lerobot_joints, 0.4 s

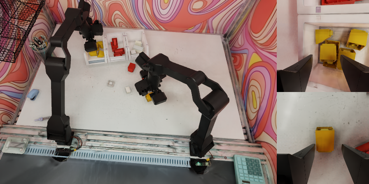R joints 42 106 77 -61 0 -74, 251 -81 52, 1 1 -100, 90 44 1, 43. L joints -3 137 129 -63 3 71, 542 270 82, 32 -7 -94, -92 -27 -30, 43. Camera -159 -29 811, 47 2 -88, 8 -100 2
{"right_j1.pos": 41.9, "right_j2.pos": 105.9, "right_j3.pos": 76.7, "right_j4.pos": -60.5, "right_j5.pos": 0.0, "right_j6.pos": -74.3, "right_grip.pos": 50, "left_j1.pos": -2.9, "left_j2.pos": 137.3, "left_j3.pos": 129.3, "left_j4.pos": -62.9, "left_j5.pos": 2.9, "left_j6.pos": 71.4, "left_grip.pos": 50}

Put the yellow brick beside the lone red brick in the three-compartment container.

{"right_j1.pos": 27.7, "right_j2.pos": 106.7, "right_j3.pos": 84.1, "right_j4.pos": -58.6, "right_j5.pos": 0.1, "right_j6.pos": -74.5, "right_grip.pos": 51, "left_j1.pos": -15.3, "left_j2.pos": 129.8, "left_j3.pos": 124.3, "left_j4.pos": -63.6, "left_j5.pos": 3.0, "left_j6.pos": 56.3, "left_grip.pos": 58}
